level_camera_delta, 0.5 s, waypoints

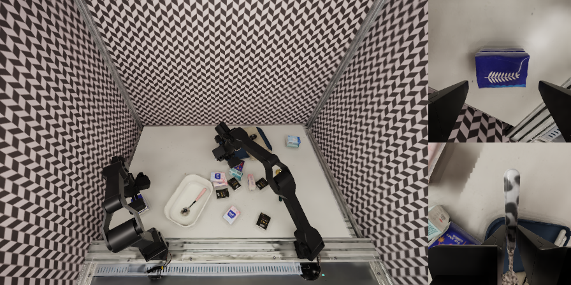R 50 794 556, -15 95 27, -45 -31 84, 9. L -369 785 302, -7 100 -5, 56 0 -83, 79. Camera 878, -1 78 63, 100 1 0

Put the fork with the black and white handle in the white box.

R330480290500445502491 L500501500499500499501
